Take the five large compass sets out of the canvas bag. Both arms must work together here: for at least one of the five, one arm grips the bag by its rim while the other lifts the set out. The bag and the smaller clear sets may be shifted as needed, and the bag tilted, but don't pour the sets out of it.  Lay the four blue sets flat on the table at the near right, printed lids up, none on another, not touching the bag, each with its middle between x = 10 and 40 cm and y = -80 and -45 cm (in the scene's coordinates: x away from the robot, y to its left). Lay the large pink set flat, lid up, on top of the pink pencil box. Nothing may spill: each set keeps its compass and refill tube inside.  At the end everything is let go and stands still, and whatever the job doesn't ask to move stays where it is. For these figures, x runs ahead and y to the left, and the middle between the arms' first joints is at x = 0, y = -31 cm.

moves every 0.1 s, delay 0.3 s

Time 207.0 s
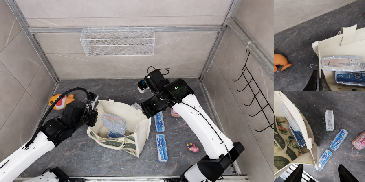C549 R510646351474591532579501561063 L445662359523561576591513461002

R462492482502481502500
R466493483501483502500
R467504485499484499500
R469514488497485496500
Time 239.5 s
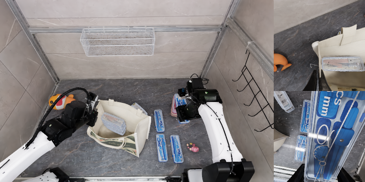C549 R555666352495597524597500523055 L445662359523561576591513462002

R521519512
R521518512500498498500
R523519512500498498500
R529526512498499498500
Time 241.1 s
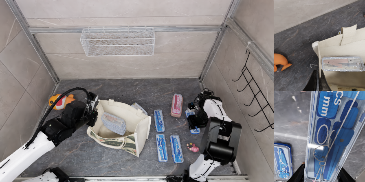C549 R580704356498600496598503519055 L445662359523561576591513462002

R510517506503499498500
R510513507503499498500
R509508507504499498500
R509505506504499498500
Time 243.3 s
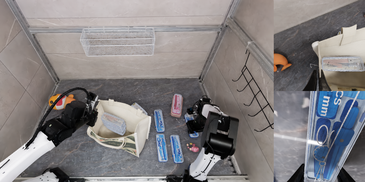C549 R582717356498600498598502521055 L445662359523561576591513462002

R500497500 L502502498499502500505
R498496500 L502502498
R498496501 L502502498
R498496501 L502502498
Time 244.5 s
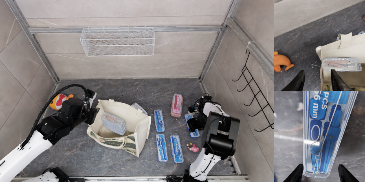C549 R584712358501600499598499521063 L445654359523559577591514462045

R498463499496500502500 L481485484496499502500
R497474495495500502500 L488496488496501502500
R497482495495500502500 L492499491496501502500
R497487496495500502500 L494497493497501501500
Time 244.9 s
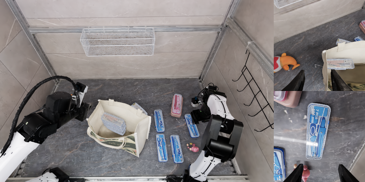C549 R586696363502600503598497520063 L440639355523557579592513463045

R498493497496500502500 L496494494
R499496498496500502500 L498494496
R499498499496500501500 L499496496
R499496501497500501500 L499496497
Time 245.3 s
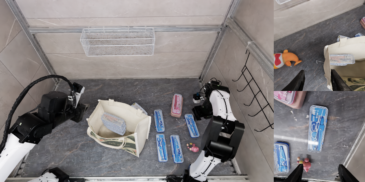C549 R586689363502600502598498520063 L437639353522560577592513463045

R499495502 L499495498
R500494502 L500495498
R500497501 L499496498
R500500500497500501500 L500498499
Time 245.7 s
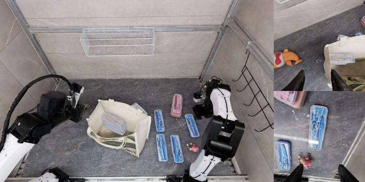C549 R586686363501600500598499520063 L437639352522561576592513462045

R499503499497500501500
R499504499
R499503500
R499503500
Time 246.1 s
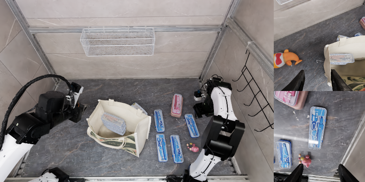C549 R586684363501600500598499520063 L437638352523560576592513462045

R500503500
hold
hold
hold
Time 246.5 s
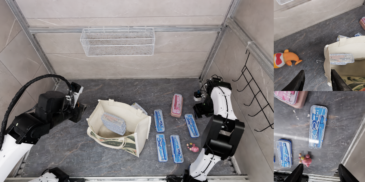C549 R586685363501600499598500520063 L437638352523560576592513462045

hold
hold
hold
hold
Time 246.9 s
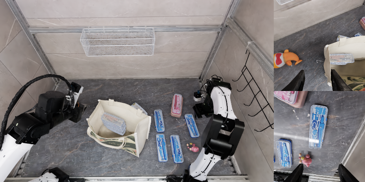C549 R586685363501600498598500520063 L437638352523560576592513462045

hold
hold
hold
hold
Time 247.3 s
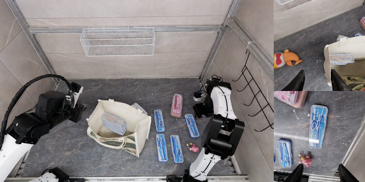C549 R586685363501600498598500520063 L437638352523560576592513462045

hold
hold
hold
hold
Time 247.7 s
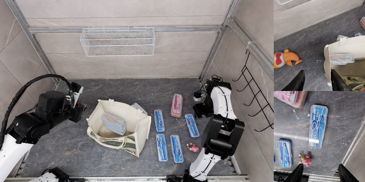C549 R586685363501600498598500520063 L437638352523561576592513462045

done
